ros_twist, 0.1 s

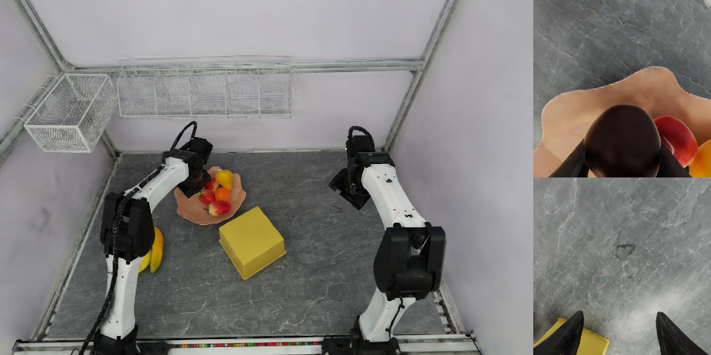R 399 -307 165, 31 0 -95, -65 -73 -21, 66. L 509 192 84, 37 22 -90, 69 -71 11, 53. Camera -116 -58 892, 63 -1 -77, -2 -100 -1

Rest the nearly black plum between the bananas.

right_twist: {linear: {x: 0.000, y: 0.000, z: 0.000}, angular: {x: 0.00, y: 0.00, z: 0.00}}
right_gripper: {position: 0.066}
left_twist: {linear: {x: 0.003, y: 0.000, z: -0.002}, angular: {x: -0.01, y: 0.03, z: -0.02}}
left_gripper: {position: 0.048}
